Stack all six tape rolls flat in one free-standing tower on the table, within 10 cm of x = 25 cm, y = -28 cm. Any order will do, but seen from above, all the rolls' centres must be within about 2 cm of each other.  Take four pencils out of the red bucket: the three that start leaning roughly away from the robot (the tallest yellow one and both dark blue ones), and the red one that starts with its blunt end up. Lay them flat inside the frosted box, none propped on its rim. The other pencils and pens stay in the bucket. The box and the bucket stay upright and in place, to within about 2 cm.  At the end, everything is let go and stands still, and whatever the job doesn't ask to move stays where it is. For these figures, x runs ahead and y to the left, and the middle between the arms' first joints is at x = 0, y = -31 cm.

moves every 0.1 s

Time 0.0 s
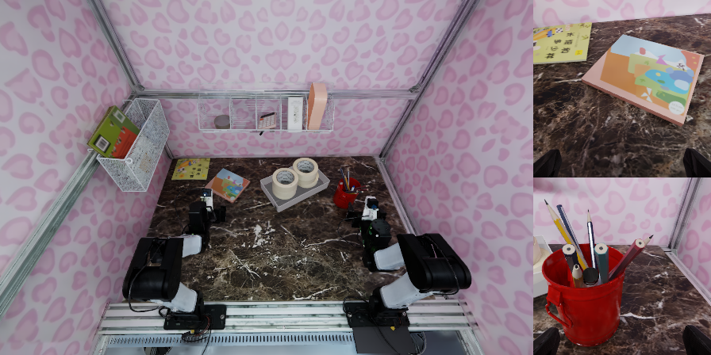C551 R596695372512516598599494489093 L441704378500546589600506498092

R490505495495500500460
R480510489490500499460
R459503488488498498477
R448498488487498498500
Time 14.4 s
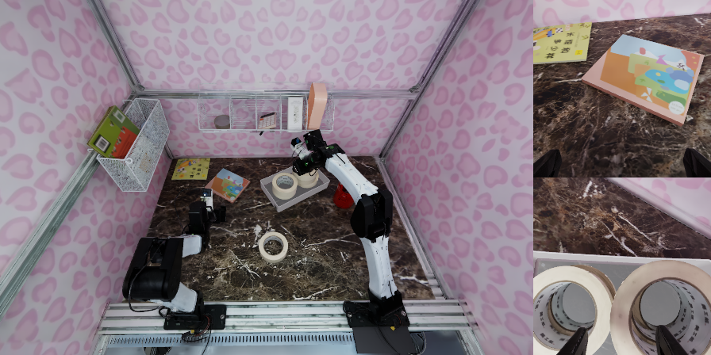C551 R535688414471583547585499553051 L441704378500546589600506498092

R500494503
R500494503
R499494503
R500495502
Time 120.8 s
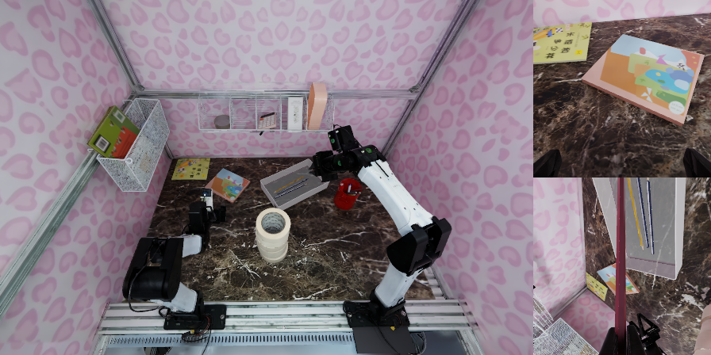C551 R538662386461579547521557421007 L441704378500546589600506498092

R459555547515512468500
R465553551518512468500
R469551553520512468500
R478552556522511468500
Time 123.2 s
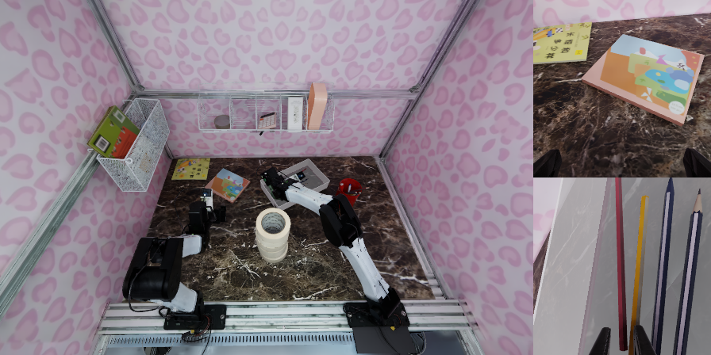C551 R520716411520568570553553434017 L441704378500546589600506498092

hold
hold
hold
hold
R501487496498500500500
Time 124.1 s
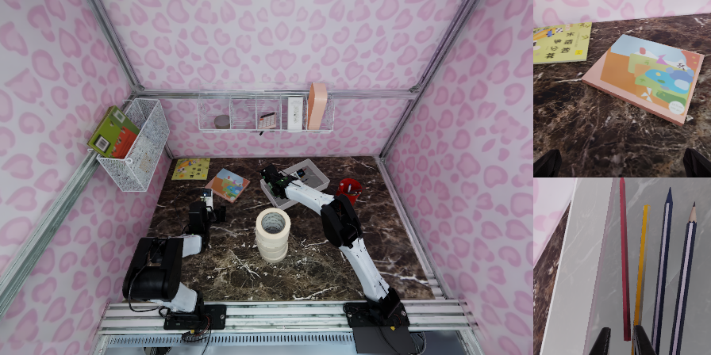C551 R520711410521570569555549433017 L441704378500546589600506498092

R507431480503500504500
R516429468503501504540
R524435457502502503540
R523452458501502502525
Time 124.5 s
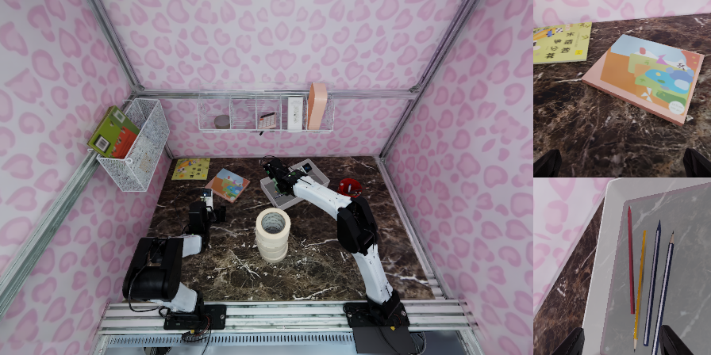C551 R524692401519569570555552435057 L441704378500546589600506498092

R518466465
R511480480
R508491488
R506493493
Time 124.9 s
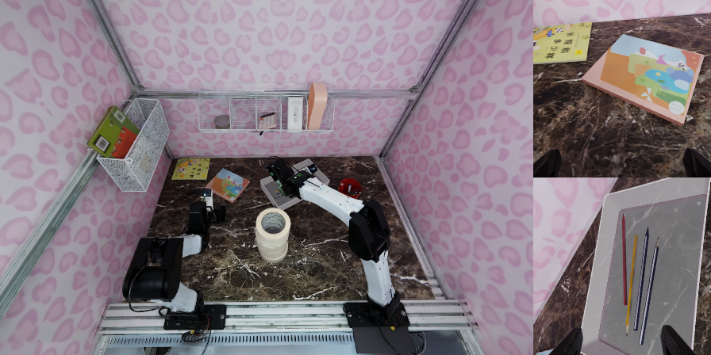C551 R527687396519568571555553435059 L441704378500546589600506498092

R505492494
R505491495
R505491495
R504491495
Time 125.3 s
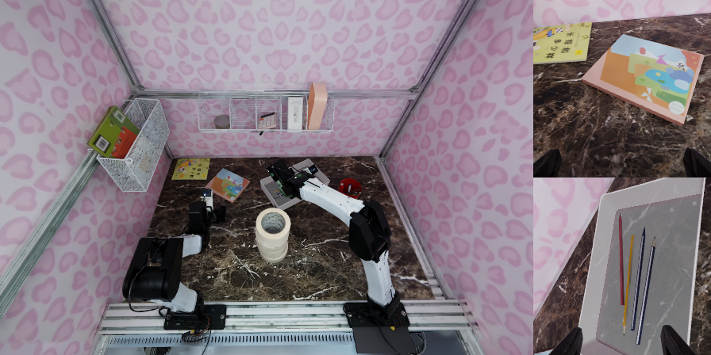C551 R527687395519569570554552434059 L441704378500546589600506498092

R503491497
R501493499
hold
hold
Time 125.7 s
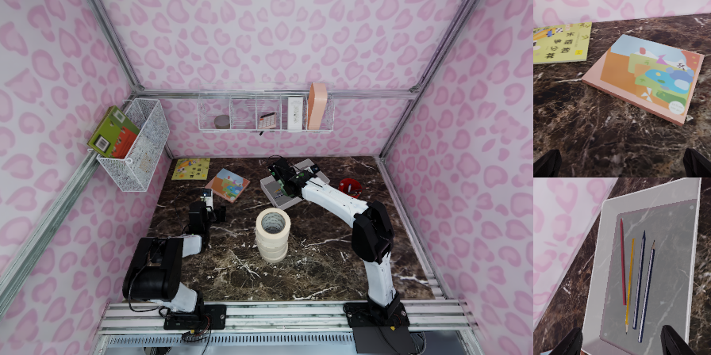C551 R528685394519568571553554434059 L441704378500546589600506498092

hold
hold
hold
hold
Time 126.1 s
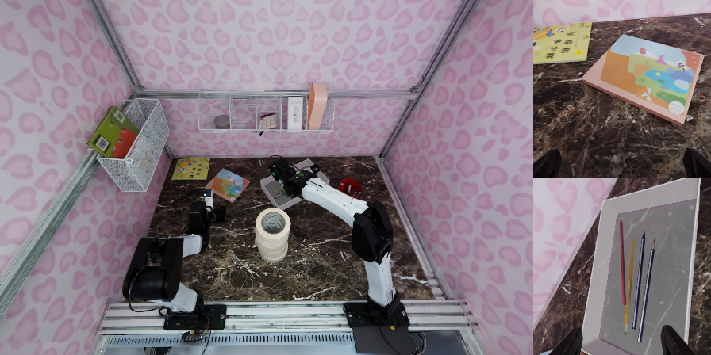C551 R528685394519568570553553434059 L441704378500546589600506498092

hold
hold
hold
hold
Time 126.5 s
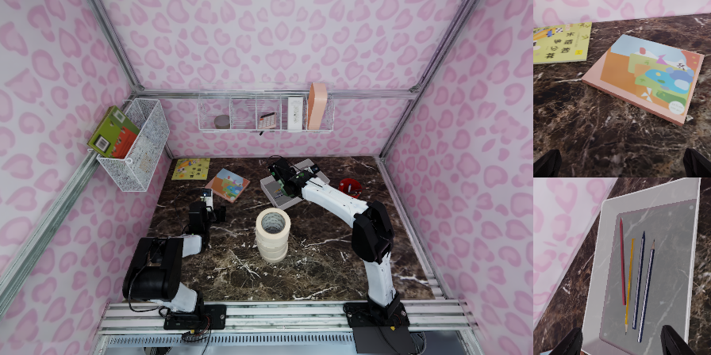C551 R528685394519568570553553434059 L441704378500546589600506498092

hold
hold
hold
hold
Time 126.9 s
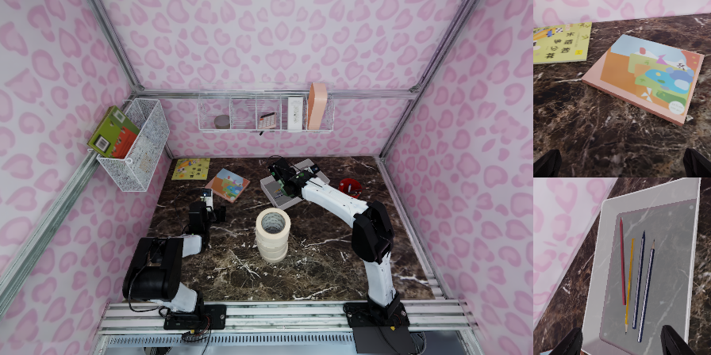C551 R528685394519568570553553434059 L441704378500546589600506498092

done
